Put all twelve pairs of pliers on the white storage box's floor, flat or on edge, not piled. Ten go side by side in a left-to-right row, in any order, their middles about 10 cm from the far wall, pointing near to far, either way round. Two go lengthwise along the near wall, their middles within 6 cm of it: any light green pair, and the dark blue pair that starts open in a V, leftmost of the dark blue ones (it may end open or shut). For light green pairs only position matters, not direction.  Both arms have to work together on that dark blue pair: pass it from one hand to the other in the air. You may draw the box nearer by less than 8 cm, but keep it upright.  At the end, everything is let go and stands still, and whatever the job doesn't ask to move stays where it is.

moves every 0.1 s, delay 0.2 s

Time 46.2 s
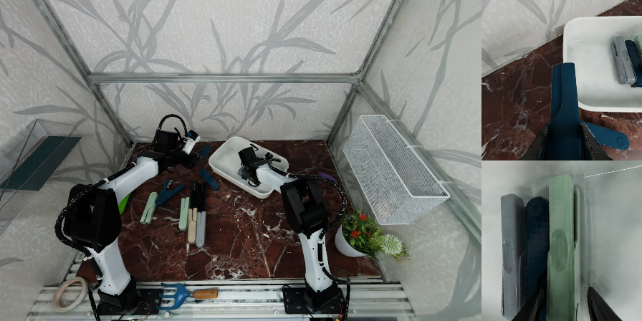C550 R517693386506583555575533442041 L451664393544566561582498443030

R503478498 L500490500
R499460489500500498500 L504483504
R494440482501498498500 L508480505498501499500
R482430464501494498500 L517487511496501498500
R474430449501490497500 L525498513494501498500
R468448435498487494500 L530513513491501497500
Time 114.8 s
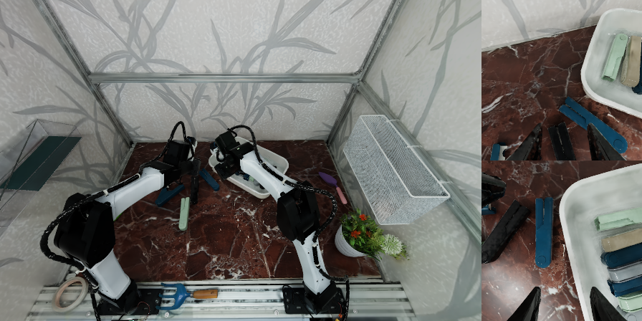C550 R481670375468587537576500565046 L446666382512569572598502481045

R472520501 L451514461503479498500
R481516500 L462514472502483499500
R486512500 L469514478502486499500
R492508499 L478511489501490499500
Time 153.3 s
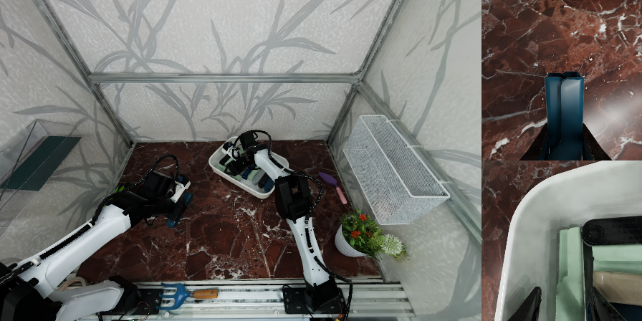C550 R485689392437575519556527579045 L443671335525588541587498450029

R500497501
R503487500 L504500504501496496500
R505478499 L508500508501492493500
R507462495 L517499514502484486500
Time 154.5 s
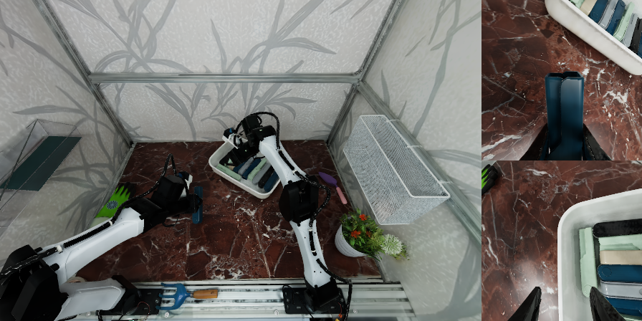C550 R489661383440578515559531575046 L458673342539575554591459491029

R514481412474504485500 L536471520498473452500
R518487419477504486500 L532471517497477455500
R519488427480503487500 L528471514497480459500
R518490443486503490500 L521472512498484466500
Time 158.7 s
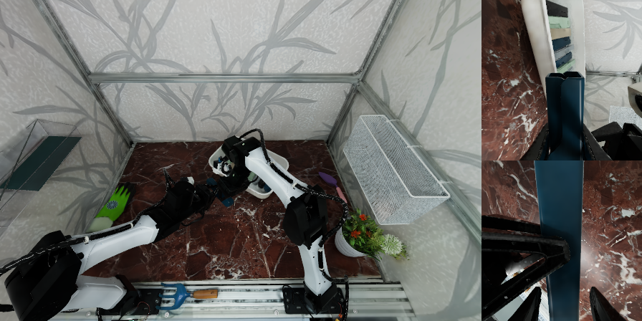C550 R486663340461590482570542557046 L476664348556543571532410529029

R499490503504501502500
R499491503504500502500
R500494502503500501500
R500498501
hold
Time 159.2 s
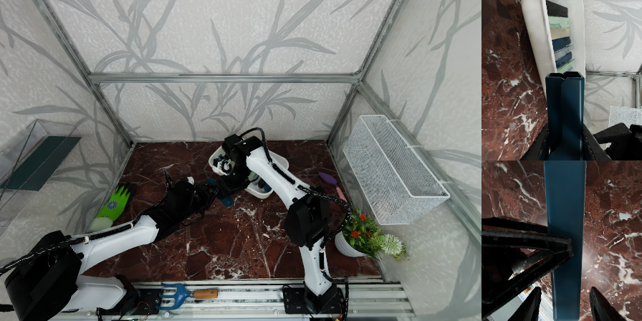C550 R486660340459590485570542558046 L476664348556543571532410529029

hold
hold
R500501500499500500474
R500501500499500500474
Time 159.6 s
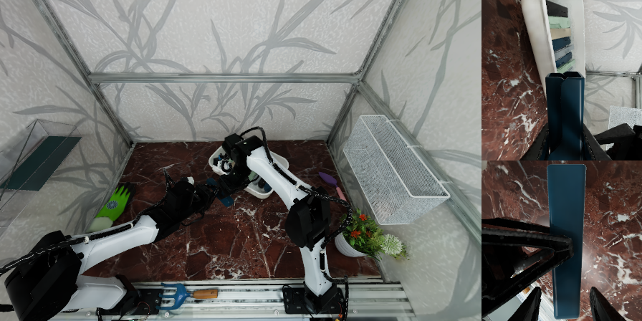C550 R486660341459590485570541559046 L476664348556543571532410529029

R500501500499500500486
R499500499499500501494
R499500499499500501494
R499501499499500501494
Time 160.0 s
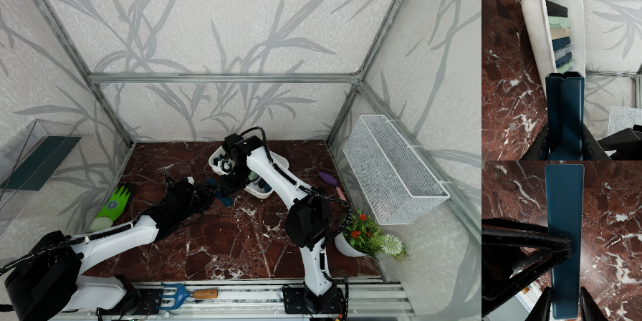C550 R486660341459590486570541559026 L476664348556543571532410529029

R499501499499500501504
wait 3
L500499501500500499523
L500499501500500499523
L501499501500500499515
hold
hold
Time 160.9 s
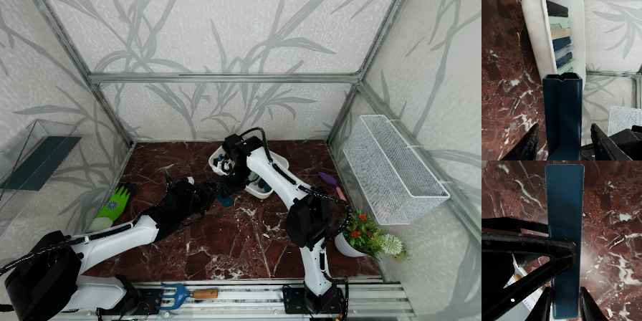C550 R486661340458590484569542558026 L476664348556543571533410529052

hold
L494496495
L487492490
L473486482500502505500
L461486474500504511500
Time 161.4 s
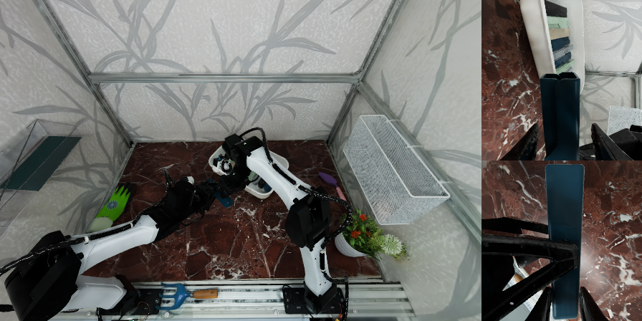C550 R486661340458590485569542558026 L476662348557542571532409528052

R502500501 L452491473501509521500
R502501501 L448500472500513530500
R509501507502499498500 L450514470496518537500
R516500512503498497500 L453516468495521540500
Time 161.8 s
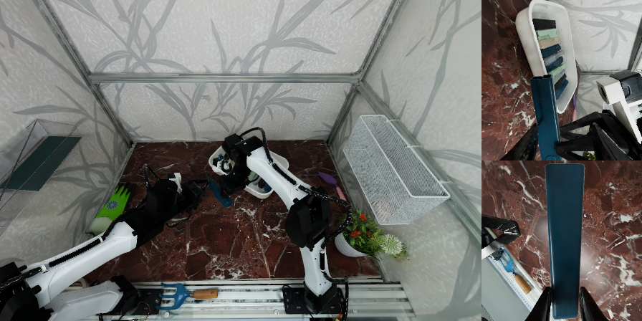C550 R486661340458589485569543558026 L466652344555541573539410521052

R528501521506495496500 L460514466495523536500
R539501531508492495500 L465514463494523532500
R550506538510489493500 L474514466493520525500
R556513540510486490500 L480513469493518520500
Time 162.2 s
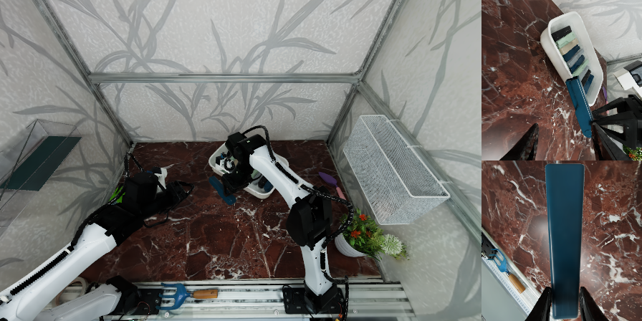C550 R492660345460591489569538561026 L450650338548559564571430511052

R559523537508483489500 L487512476494513513500
R560528535507482488500 L492510482495508508500
R552532528505483490500 L495507486497505504500
R544532523504485492500 L497504490498503502500
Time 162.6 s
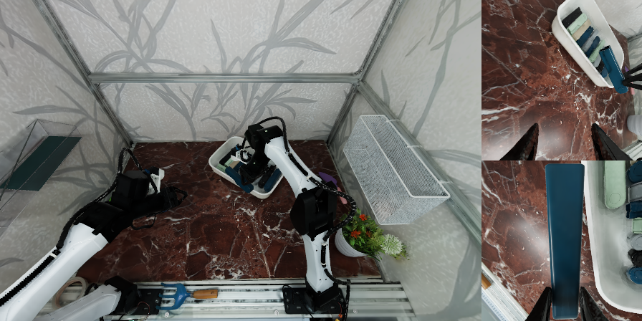C550 R508662358467594495567527570026 L446652333547568556581442503052

R530529516503487494500 L497502492
R521529511501490496500 L497503493
R512523506500492497500 L497503494
R506517504499495499500 L498503496
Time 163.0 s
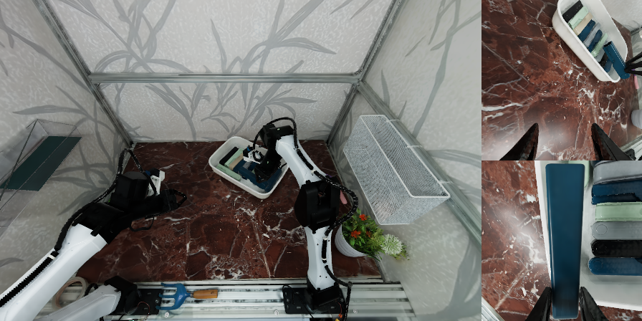C550 R521669365475597497561518577026 L445652332547569555582443501052

R503512502499496499500 L499503498
R502510501498497499500 L499503499
R502510500498498499500 L499502499
R502510500497498499500 L500502500
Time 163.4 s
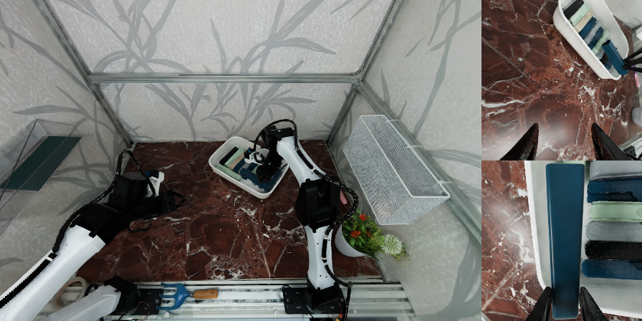C550 R523672366476597497557516580026 L445653331547570553583444501052

R502509500 L500502500
R502506500 L500502500
L500502500
R501496500 L500502500
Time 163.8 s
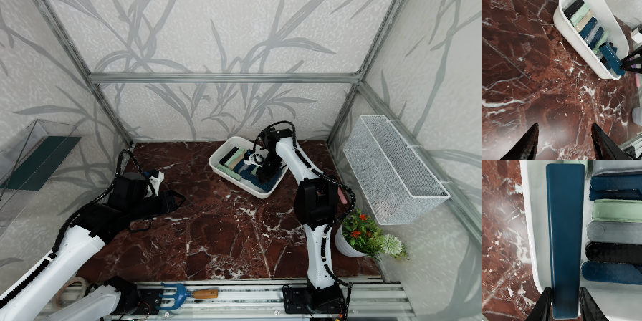C550 R523675366477597495556518581026 L445653331547570554583444502052

R500496499
R500496500
R499496500
R499497500
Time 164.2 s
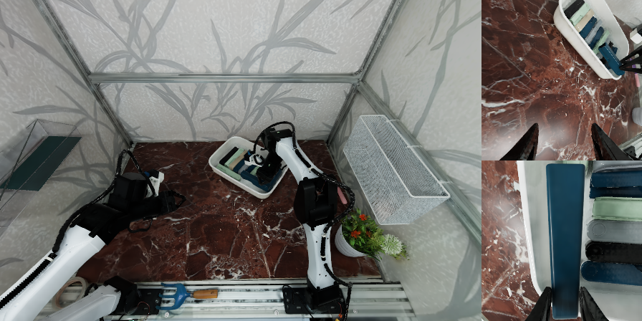C550 R524675366477597494556518581026 L445653330547570553583444502052

hold
hold
hold
R497511501
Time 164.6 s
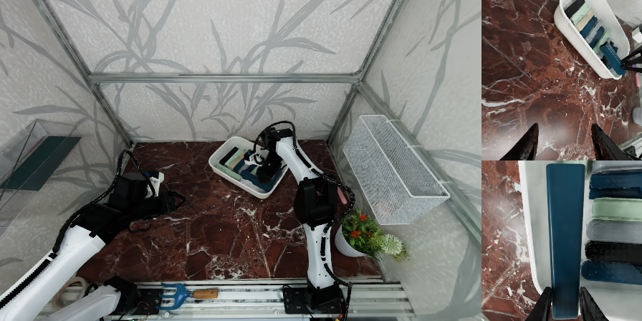C550 R524675366477597494556518581026 L445653330547571553583444502052

R495520503501499501500
R494526504
R494522504
R493519506
R494520505
R495521503
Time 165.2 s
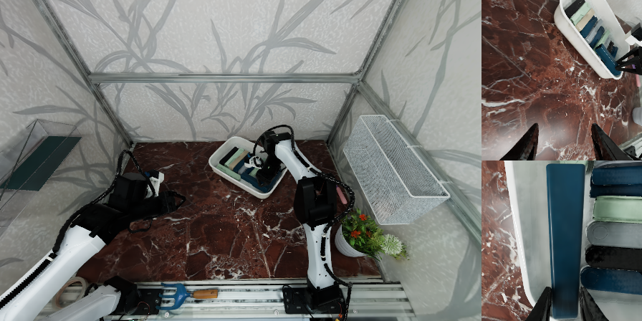C550 R523680367477597494556518581025 L445653330547571553583444502052

R495519502
R495519501
R495519501
R496520499
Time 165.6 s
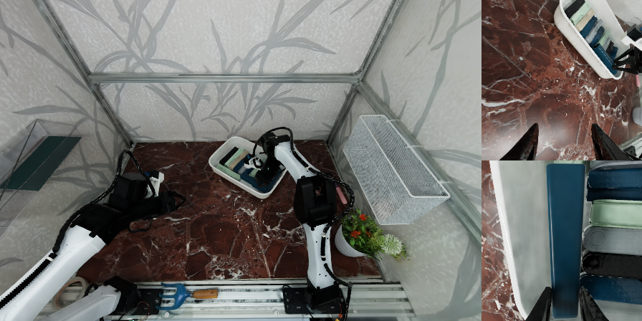C550 R523682368477597496556517581025 L445653330547571553583444502052

R496520499
R496519499
R496516499
R496513499
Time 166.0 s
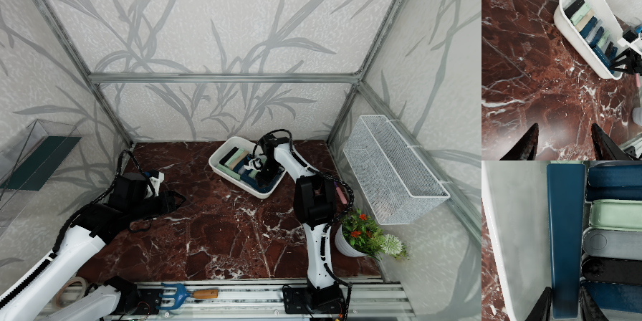C550 R523685368477597496556517581025 L445653331547570553583444502052

R496512499
R496511498
R496511498
R497510498
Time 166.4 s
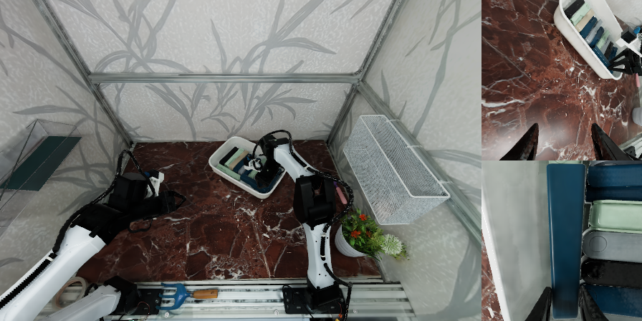C550 R523686368477597496556516581025 L445653331547570553583444502052

R497506498
R498502499
hold
hold
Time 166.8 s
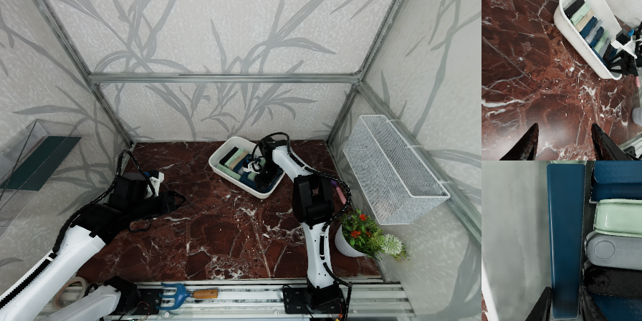C550 R522689368477597495555517581025 L445653331547570553583444502052

hold
hold
R500499499499500500516
R500499500499500500516
R500499500499500500511
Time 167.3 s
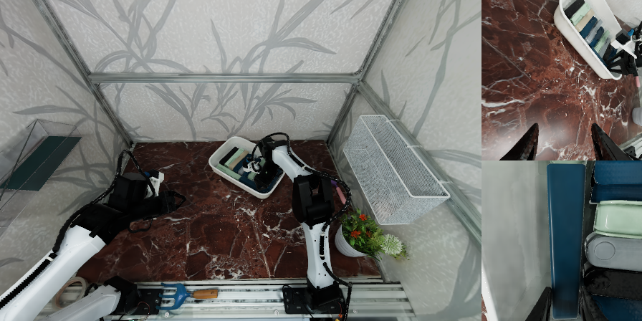C550 R522689368477597495555517581028 L445653331547570553583444502052

hold
hold
hold
R501488502
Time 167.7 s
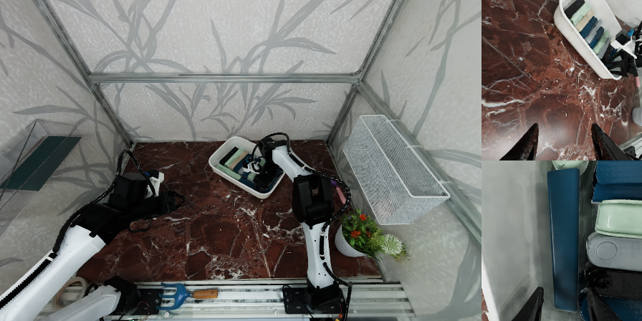C550 R522689367477597494555518581041 L445653331547570553583444502052

R501478502501500500500
R501462504506504502500
R500451505511507503500
R499439505519513507500
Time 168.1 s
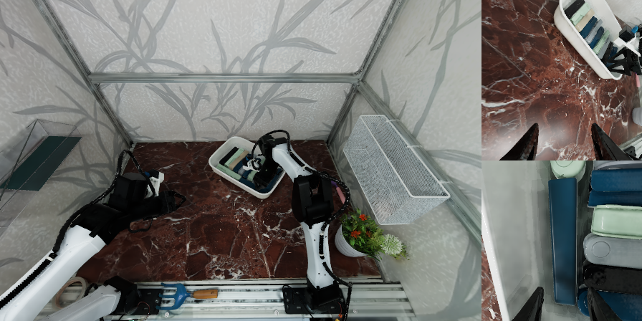C550 R522686369477597495556517581041 L445653331547570553583444502052

R497425508527518511500
R496429508529519514500
R493438513530518515500
R492456514525514514500
